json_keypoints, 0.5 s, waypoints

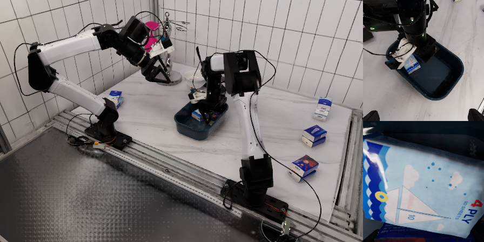R 319 -4 25, 0 -2 -100, 100 -5 0, 80. L 176 135 247, 49 -58 -65, -76 -65 0, 88. Camera -589 -391 718, 69 41 -59, 52 -86 1
{"right": {"points": [319.5, -1.1, 145.2, 269.2, -1.7, 25.3, 369.3, -6.5, 25.2]}, "left": {"points": [117.2, 204.4, 325.5, 134.5, 100.1, 247.0, 217.2, 170.0, 247.1]}}

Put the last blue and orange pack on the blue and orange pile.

{"right": {"points": [320.1, -0.6, 145.2, 271.1, -0.5, 25.1, 369.7, -5.5, 25.4]}, "left": {"points": [117.2, 204.3, 325.5, 134.1, 99.9, 246.8, 217.5, 170.4, 246.9]}}
